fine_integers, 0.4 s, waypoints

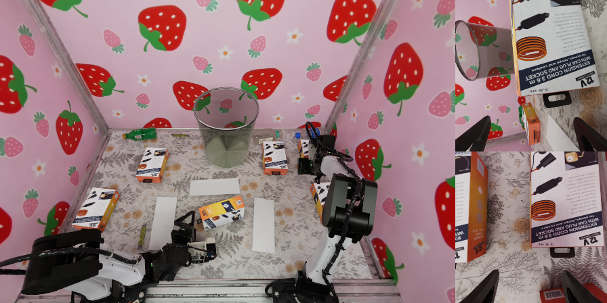R 450 -405 79, 49 -5 -87, -7 -100 1, 71. L 206 67 93, 92 -29 -27, -27 4 -96, 94. Camera -116 -57 885, 63 0 -77, -1 -100 0
44953,-40479,7939,30064,-1051,7944,7140,20603,6652,9255,-12548,16403,-12838,9408

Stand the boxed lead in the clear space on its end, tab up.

43285,-28750,8016,29310,-893,10821,7246,19590,5794,8728,-16268,19252,-15424,9472
